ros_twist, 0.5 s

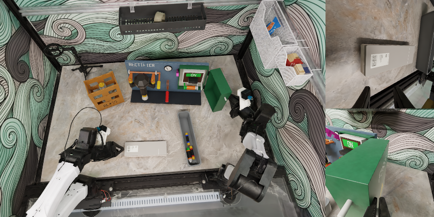R 340 -362 202, 91 39 -15, 39 -92 3, 2. L 156 167 97, 23 -60 -76, 2 -78 62, 35. Camera -103 -26 992, 46 -2 -89, -7 -100 -1

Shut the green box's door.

right_twist: {linear: {x: -0.034, y: 0.106, z: 0.002}, angular: {x: 0.01, y: 0.00, z: -0.17}}
right_gripper: {position: 0.002}
left_twist: {linear: {x: 0.000, y: 0.000, z: 0.000}, angular: {x: 0.00, y: 0.00, z: 0.00}}
left_gripper: {position: 0.034}
